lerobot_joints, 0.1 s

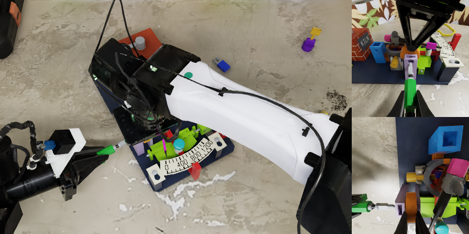R joints 51 124 111 -63 4 25, 302 59 101, 19 14 -97, 44 -89 -4, 13. L joints -5 86 10 51 52 21, 260 143 75, 46 -85 -27, -88 -48 0, 15. Camera 11 17 709, 46 -3 -89, -3 -100 2
{"right_j1.pos": 50.9, "right_j2.pos": 123.6, "right_j3.pos": 110.5, "right_j4.pos": -63.4, "right_j5.pos": 4.3, "right_j6.pos": 24.6, "right_grip.pos": 14, "left_j1.pos": -5.3, "left_j2.pos": 86.3, "left_j3.pos": 9.7, "left_j4.pos": 51.0, "left_j5.pos": 52.4, "left_j6.pos": 21.5, "left_grip.pos": 16}

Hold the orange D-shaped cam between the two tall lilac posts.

{"right_j1.pos": 51.0, "right_j2.pos": 123.4, "right_j3.pos": 110.2, "right_j4.pos": -63.3, "right_j5.pos": 3.9, "right_j6.pos": 24.1, "right_grip.pos": 0, "left_j1.pos": -6.6, "left_j2.pos": 87.5, "left_j3.pos": 10.2, "left_j4.pos": 53.0, "left_j5.pos": 50.9, "left_j6.pos": 20.4, "left_grip.pos": 0}
